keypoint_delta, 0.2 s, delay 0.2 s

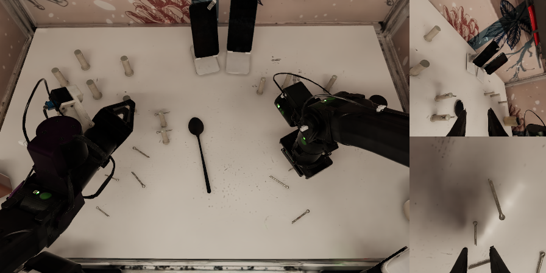R 218 664 254, 8 100 3, 48 -1 -88, 26. L -161 509 316, 32 30 90, 59 -81 6, 25. Camera 700, -1 90 44, 100 1 0

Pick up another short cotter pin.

R499525502496499508500500501 L500500500503497500498504499
